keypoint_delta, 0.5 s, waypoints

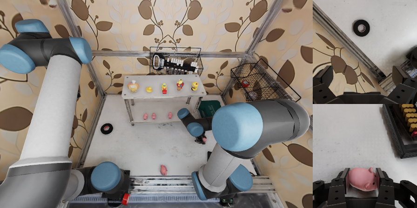R 343 854 398, 61 75 -26, -39 0 -92, 37. L -401 441 454, 0 100 -1, 73 -1 -68, 85. Camera 880, 1 76 65, 100 -1 0

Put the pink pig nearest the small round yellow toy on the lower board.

R467383446452527526495527591
